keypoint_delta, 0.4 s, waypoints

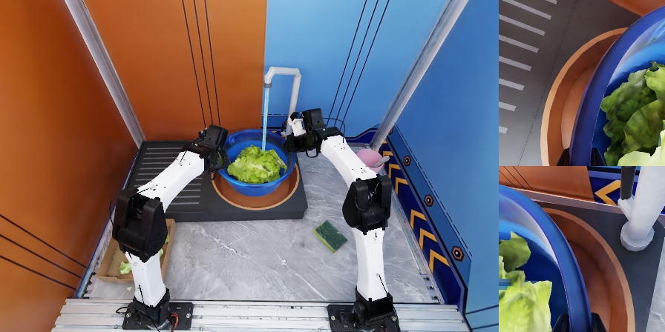R 155 685 690, -40 73 56, 91 24 33, 16. L -121 681 592, 0 81 59, 93 -22 31, 14. Camera 860, 0 76 65, 100 0 0

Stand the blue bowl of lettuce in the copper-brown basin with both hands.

R500532503507496508494493504 L501533505495496503509493509
